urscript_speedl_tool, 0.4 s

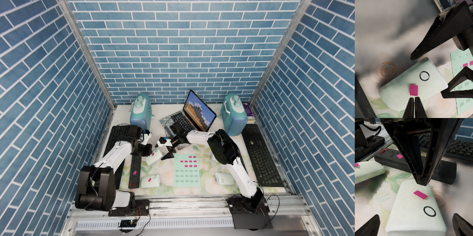R -108 829 416, -82 39 -41, -46 -1 89, 92. L -160 798 400, 38 89 24, 92 -34 -19, 0. Camera 884, 0 77 64, 100 0 0

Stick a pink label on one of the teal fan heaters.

speedl(in_tool([-0.003, -0.001, -0.012, 0.00, 0.01, -0.01]), a=5) # right
rq_move(1) # right
speedl(in_tool([0.000, -0.001, 0.001, 0.00, 0.00, 0.00]), a=5) # left
rq_move(255) # left
